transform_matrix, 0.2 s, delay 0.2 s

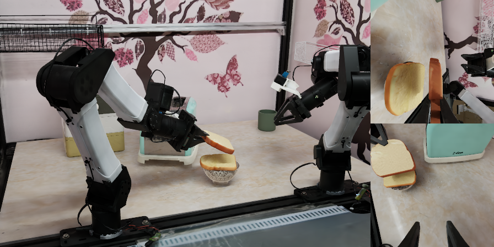R 180 -242 168, 41 67 -62, 85 -53 -1, 37. L 177 1 143, 24 -89 -39, -12 -42 90, 10. Camera -784 407 488, 90 -33 -28, -34 -94 0
right matrix: 0.330 0.850 0.410 0.180 0.525 -0.527 0.669 -0.242 0.785 -0.006 -0.620 0.168; gripper: 0.037
left matrix: 0.963 -0.120 0.241 0.177 0.170 -0.422 -0.891 0.001 0.208 0.899 -0.386 0.143; gripper: 0.010

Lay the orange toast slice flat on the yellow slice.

right gripper: 0.038
left matrix: 0.965 -0.122 0.233 0.176 0.164 -0.417 -0.894 -0.001 0.206 0.901 -0.382 0.145; gripper: 0.000
